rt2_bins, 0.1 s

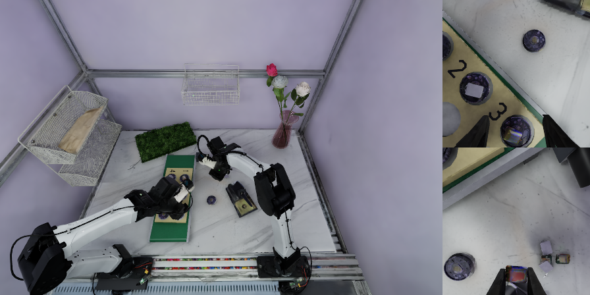R 377 -43 72, 16 23 -96, 86 -51 2, 22. L 217 98 103, 35 -35 -87, -72 -70 0, 57. Camera -126 -59 897, 63 -1 -77, -1 -100 0

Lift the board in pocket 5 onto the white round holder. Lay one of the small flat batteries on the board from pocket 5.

0 117 130 128 127 128 136 210 126 132 127 127 127 129 98
